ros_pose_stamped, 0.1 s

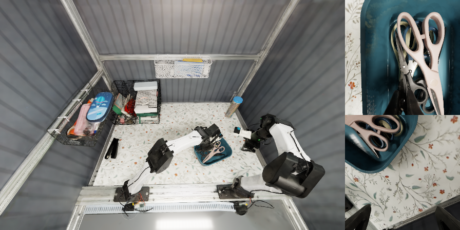R 240 -405 135, 9 15 -98, 84 -54 0, 89. L 259 -183 67, 12 -37 -92, -94 -33 0, 10. Camera -51 59 798, 63 -1 -77, -2 -100 -1
right_pose: {position: {x: 0.2403, y: -0.4046, z: 0.1352}, orientation: {x: -0.873, y: -0.480, z: -0.077, w: 0.043}}
right_gripper: {position: 0.0890}
left_pose: {position: {x: 0.2586, y: -0.1832, z: 0.0674}, orientation: {x: 0.800, y: -0.567, z: 0.160, w: 0.116}}
left_gripper: {position: 0.0098}

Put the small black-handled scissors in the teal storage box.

right_pose: {position: {x: 0.2404, y: -0.4043, z: 0.1349}, orientation: {x: -0.873, y: -0.480, z: -0.077, w: 0.043}}
right_gripper: {position: 0.0900}
left_pose: {position: {x: 0.2614, y: -0.1877, z: 0.0466}, orientation: {x: 0.797, y: -0.565, z: 0.175, w: 0.123}}
left_gripper: {position: 0.0000}
